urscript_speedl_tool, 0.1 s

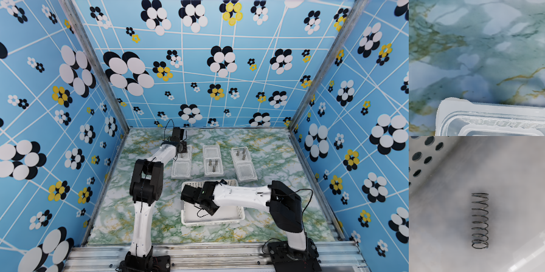R 29 811 299, 7 94 34, 74 17 -64, 29. L -144 823 631, -3 79 61, 100 -1 6, 15. Camera 878, 1 75 66, 100 -1 0

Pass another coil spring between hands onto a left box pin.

speedl(in_tool([0.026, -0.012, 0.062, 0.00, 0.00, 0.00]), a=5) # right
rq_move(177) # right
speedl(in_tool([0.004, 0.005, 0.002, -0.08, 0.00, -0.02]), a=5) # left
rq_move(181) # left
